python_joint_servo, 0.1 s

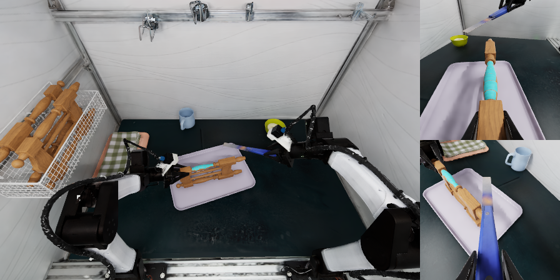R joints 2 87 72 -40 -45 -48, 362 -172 216, 38 72 -59, 90 -44 4, 27. L joints 1 98 43 9 72 45, 337 152 127, 23 -95 -21, -97 -24 0, 26. Camera -58 59 795, 64 -1 -77, -2 -100 0
right.servo_j([0.028, 1.512, 1.252, -0.705, -0.784, -0.840])
right.gripper.move(0.027)
left.servo_j([0.013, 1.708, 0.749, 0.160, 1.264, 0.780])
left.gripper.move(0.026)

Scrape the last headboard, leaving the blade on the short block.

right.servo_j([0.094, 1.651, 1.509, -1.070, -0.832, -1.105])
right.gripper.move(0.020)
left.gripper.move(0.020)
